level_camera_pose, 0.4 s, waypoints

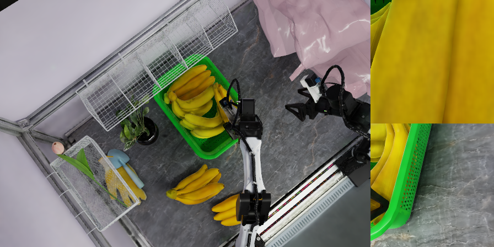R 380 1384 286, -75 59 31, 60 41 69, 91. L 186 1504 220, -8 97 23, 82 -7 57, 62. Camera 1587, 0 99 14, 100 0 0
R595846322425559531560541569091 L547876305492597523582493557062

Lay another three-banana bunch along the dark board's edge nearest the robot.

L551858300495593536582483555021
